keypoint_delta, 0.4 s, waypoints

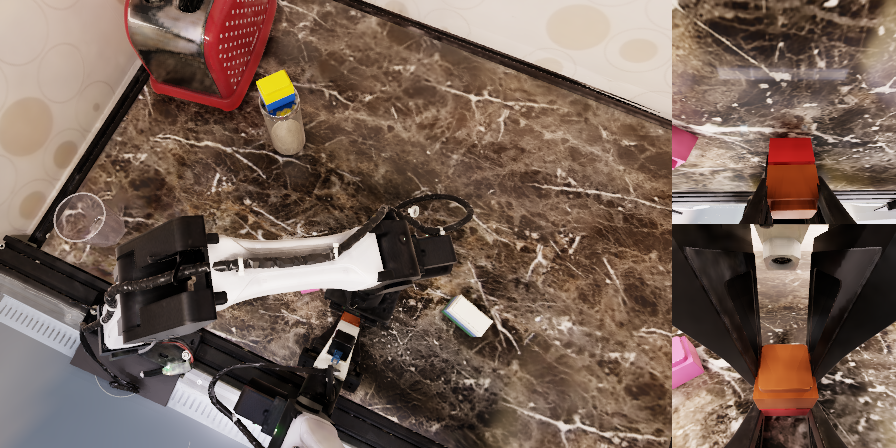R 16 759 17, 38 38 84, 91 0 -41, 31. L 26 728 41, -12 95 -29, 92 0 -39, 30. Camera 771, -1 97 25, 100 1 0

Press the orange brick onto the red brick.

R500498501506500499498500502 L496512501464501518520499494
